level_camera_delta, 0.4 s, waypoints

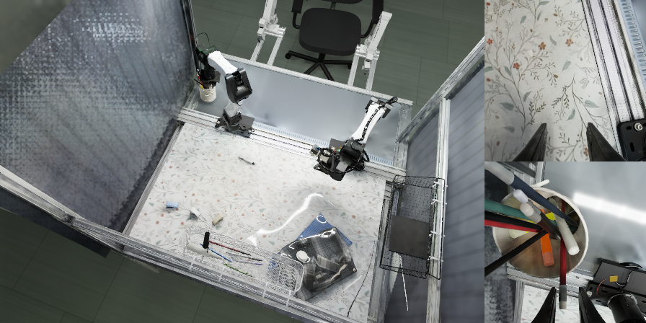R -167 1303 1104, -8 100 5, 99 8 -7, 24. L 362 1323 648, -50 82 28, 48 0 88, 38. Camera 1448, 0 89 45, 100 0 0

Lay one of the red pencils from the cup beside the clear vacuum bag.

R496508506502500501499 L500500500500500500501
